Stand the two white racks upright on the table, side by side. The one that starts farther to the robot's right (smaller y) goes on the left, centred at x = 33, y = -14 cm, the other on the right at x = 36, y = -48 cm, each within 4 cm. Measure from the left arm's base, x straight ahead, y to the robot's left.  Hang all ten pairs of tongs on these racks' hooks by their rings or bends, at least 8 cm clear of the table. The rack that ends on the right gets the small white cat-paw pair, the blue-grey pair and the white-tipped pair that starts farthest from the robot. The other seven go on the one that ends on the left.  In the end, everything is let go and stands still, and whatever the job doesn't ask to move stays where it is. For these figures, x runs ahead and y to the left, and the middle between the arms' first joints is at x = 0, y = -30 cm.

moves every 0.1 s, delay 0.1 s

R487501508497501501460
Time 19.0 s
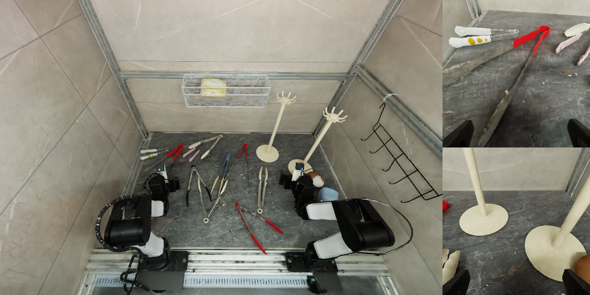C550 R593699373511533594599495491094 L430710370485548587599500516095

R475502516495501502460
R470501520494502502467
R470503521493504502487
R472507518491507502493
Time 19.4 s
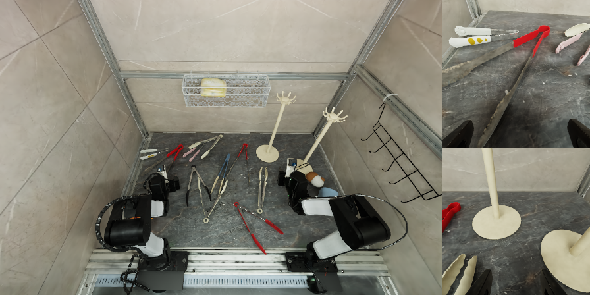C550 R584698378507535593600496494047 L430710370485548587599500516095

R469509519489507502500
R468509518489508501500
R469509516489509501500
R469511514489509501500
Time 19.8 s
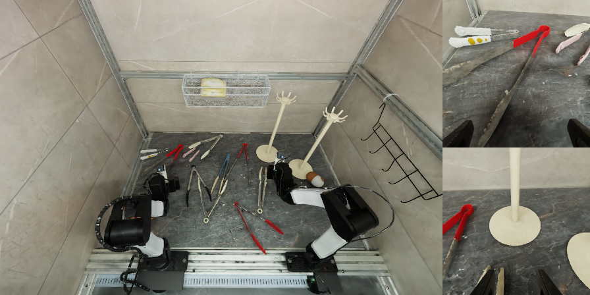C550 R571698385507542590600498493043 L430710370485548587599500516095

R469511512489509500500
R469511512489509500500
R468510511489509499500
R468510510490509499500
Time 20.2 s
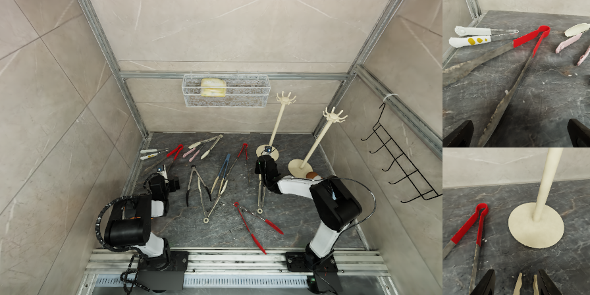C550 R558698391510550586599499489043 L430710370485548587599500516095

R468511508490509499500
R468512507490509499500
R468512506490509498500
R467512505490509498500
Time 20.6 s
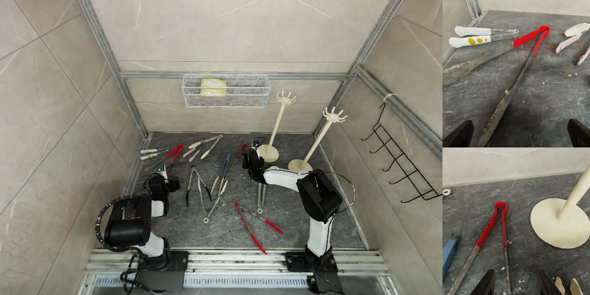C550 R543699396512556582599501485043 L430710370485548587599500516095

R468512503490508497500
R468513501490508497500
R469514499491509497500
R472514498491508497500
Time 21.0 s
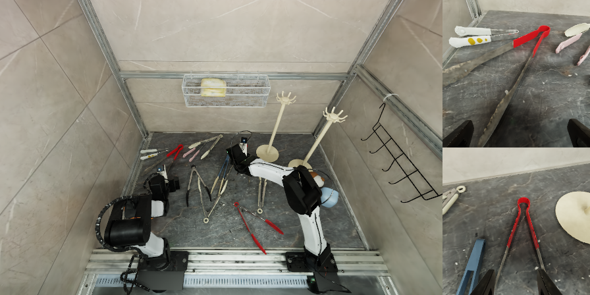C550 R529700400513562577598502481043 L430710370485548587599500516095

R483513495493507496500
R489513493493507495500
R492512494494507495500
R490510496496506496500
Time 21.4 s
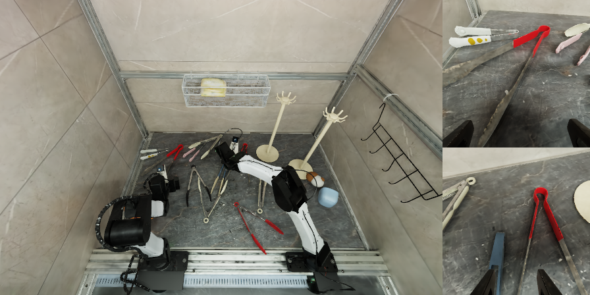C550 R519702401515567573597503478043 L430710370485548587599500516095

R492510494496505496500
R495509494497504495500
R497508496497504496500
R498507496498504496500
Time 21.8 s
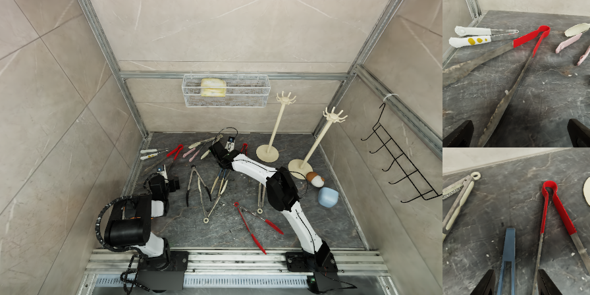C550 R514704401516569571597503476043 L430710370485548587599500516095

R498507496498504496500
R497507496498503495500
R497508496498503495500
R500508496498503495500
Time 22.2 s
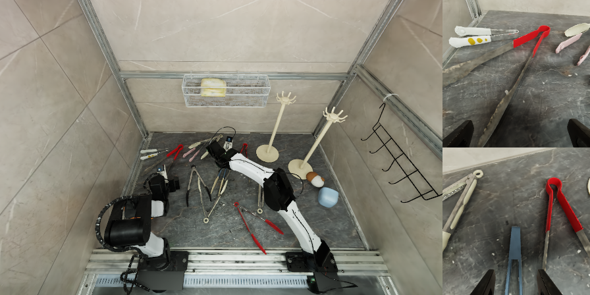C550 R511704401516570569597503474043 L430710370485548587599500516095

R504507496499503495500
R506506496499502495500
R506505497500502495500
R506505497500502495500
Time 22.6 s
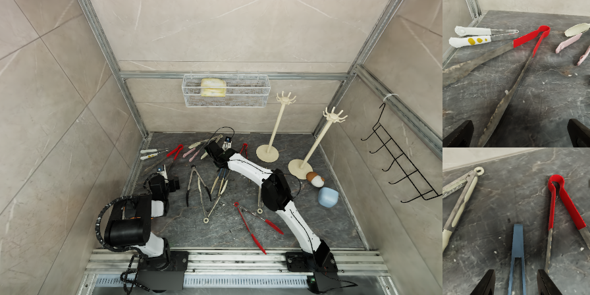C550 R510705401517571569596503474043 L430710370485548587599500516095

R506505497500502495500
R505505497500502496500
R503505498500501497500
R502504499
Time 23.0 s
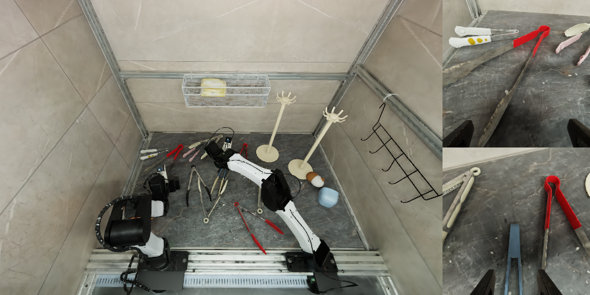C550 R511705400520570569596500472043 L430710370485548587599500516095

R501503500
hold
hold
hold
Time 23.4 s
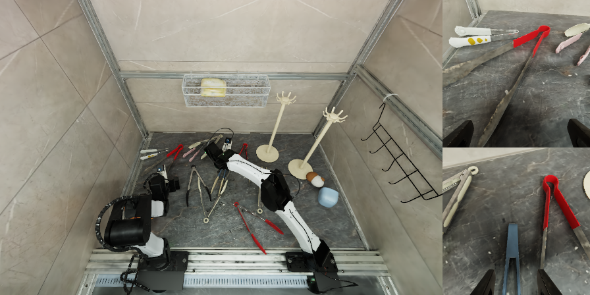C550 R512706400521570569596499472043 L430710370485548587599500516095

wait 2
R500503501
R499505503
R499507504
R499507505
R498504507
R498500509
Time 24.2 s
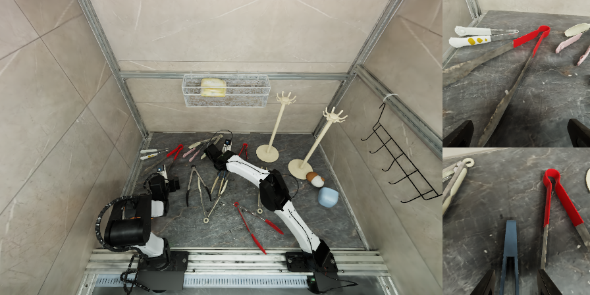C550 R512710400522571567596497472043 L430710370485548587599500516095

R497499510502500502500
R496498511502500503500
R496497511502500503500
R497498510
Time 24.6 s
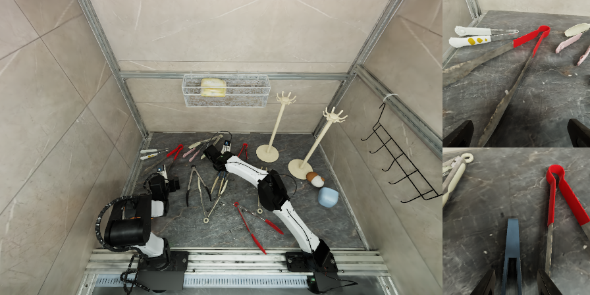C550 R511712401522571567596496472043 L430710370485548587599500516095

R499499511
R500499510
R501499511
R501499513
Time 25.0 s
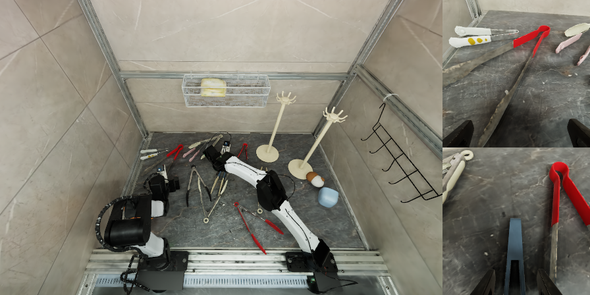C550 R511714401522571567596496472043 L430710370485548587599500516095

R501498513502500503500
R500499513
R500500513
R499498513502499502500
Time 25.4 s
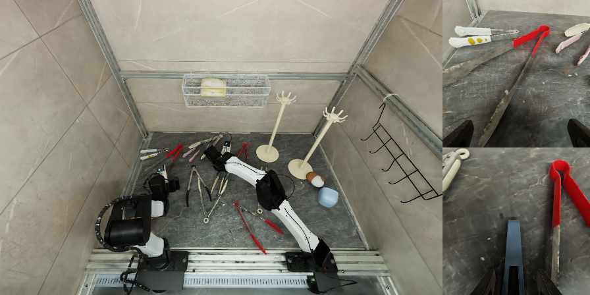C550 R511716403523571567596496471043 L430710370485548587599500516095

R500499513
R500499513501499502500
R501498513501499503500
R501499513501499503500
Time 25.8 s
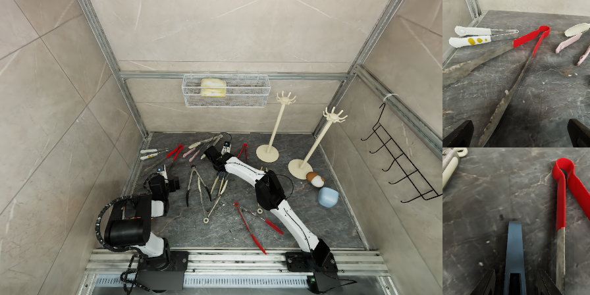C550 R512718404523570567596496471043 L430710370485548587599500516095

R501500512501499503500
R500501511501498503500
R499503511501498502500
R499503511501498502500
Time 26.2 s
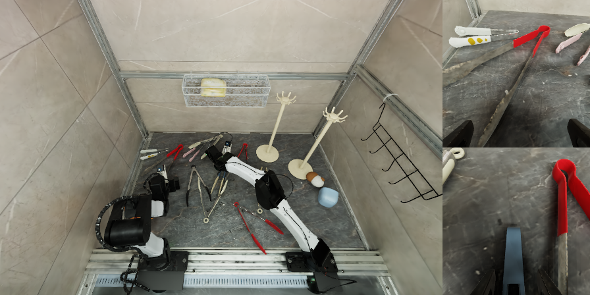C550 R512719406523570568596497471043 L430710370485548587599500516095

R500504510
R499505509
R499503509500499503500
R499502508500499503500
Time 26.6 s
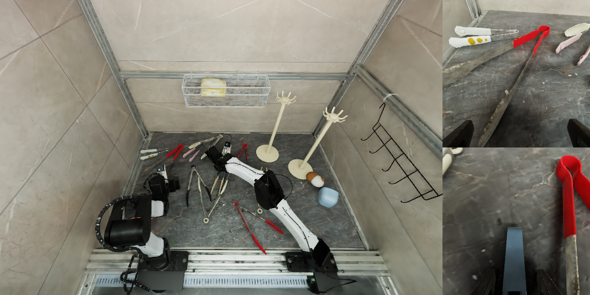C550 R512721407523570568596496471043 L430710370485548587599500516095

R499504508500499503500
R500507507
R500508506
R501511505
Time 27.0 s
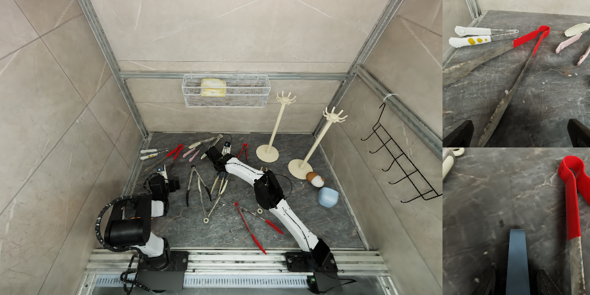C550 R512722408523569569596498471043 L430710370485548587599500516095

R502514504
R502515503
R503515502497499501500
R504515501496499500500
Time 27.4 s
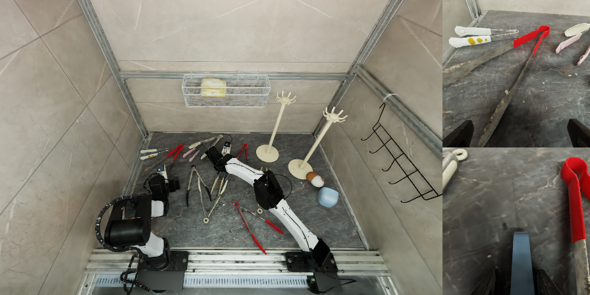C550 R511722409522568570596500471043 L430710370485548587599500516095

R504515501496498500500
R504515500496498500500
R504515500496499500500
R500500500500500500500
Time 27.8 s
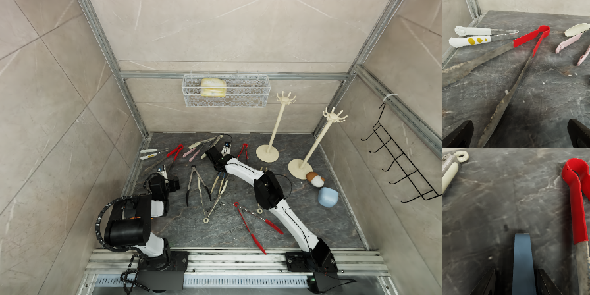C550 R511722409521567571596500471043 L430710370485548587599500516095

R500500500
hold
hold
R500499500500500500460
R500498500500500500460
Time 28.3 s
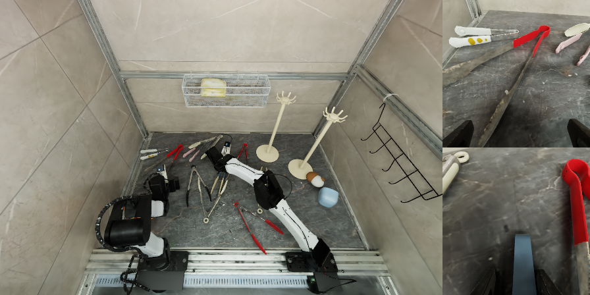C550 R511722409521567571596500471032 L430710370485548587599500516095

R500498500500500500479
R501499499499500499480
R501499499499500499480
R500499499500500499480
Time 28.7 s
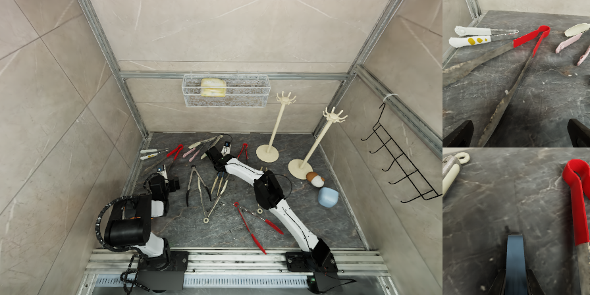C550 R511722410521567571596501471021 L430710370485548587599500516095

hold
hold
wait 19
R499485495
R498472490
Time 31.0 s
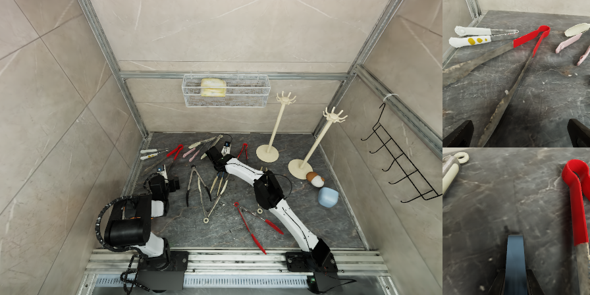C550 R511722409521567571596500471020 L430710370485548587599500516095

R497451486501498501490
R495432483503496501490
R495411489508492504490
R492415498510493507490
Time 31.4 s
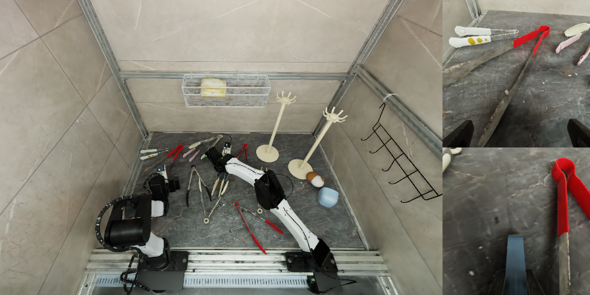C550 R513719405525569568596493472020 L430710370485548587599500516095

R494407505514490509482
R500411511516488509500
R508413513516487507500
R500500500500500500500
